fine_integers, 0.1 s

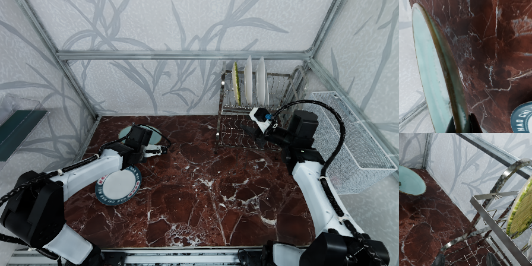R 391 -229 327, 69 70 -19, 71 -60 37, 40. L 417 205 131, 66 23 -72, -74 4 -67, 7. Camera -49 -59 799, 64 0 -77, 0 -100 0
39058,-22892,32691,-18644,-12431,-18191,3980,41737,20514,13078,-17543,16628,-4579,723

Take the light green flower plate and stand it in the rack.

37955,-20466,31353,-16976,-14456,-18645,4018,40843,18279,17143,-16405,18257,-5602,0
